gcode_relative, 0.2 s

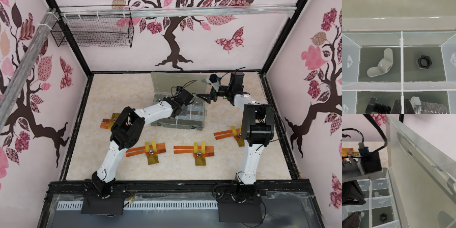R 493 -147 174, 33 92 -22, 94 -31 13, 86. L 443 -25 58, 59 -3 -81, -8 -100 -2, 2. Camera -180 -25 995, 53 3 -85, 3 -100 -2

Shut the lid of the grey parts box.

T1 G91 G1 X-0.1 Y0.1 Z-0.4
T2 G91 G1 X0.0 Y0.0 Z0.0 A0.0 B0.0 C0.0 S0.0
